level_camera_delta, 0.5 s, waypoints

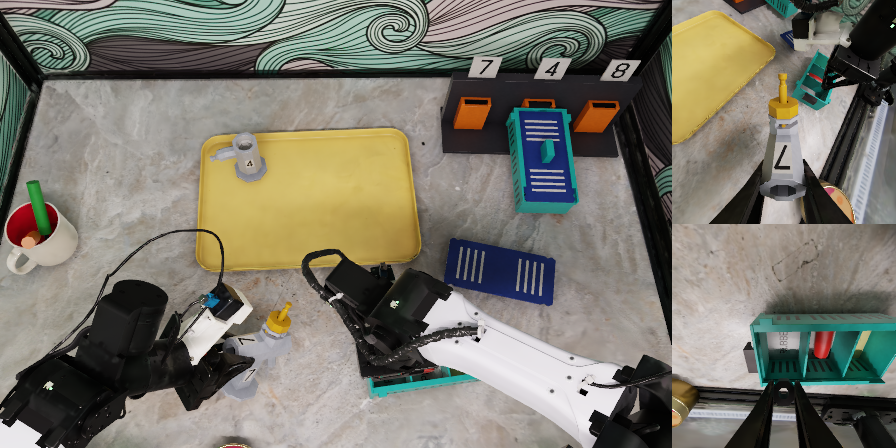R 81 815 171, 2 100 -1, 99 -1 14, 22. L -125 749 171, 66 70 28, 57 -22 -79, 36. Camera 901, 0 90 43, 100 0 0

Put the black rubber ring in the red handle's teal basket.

R500523499499500500478 L500500500500501500464
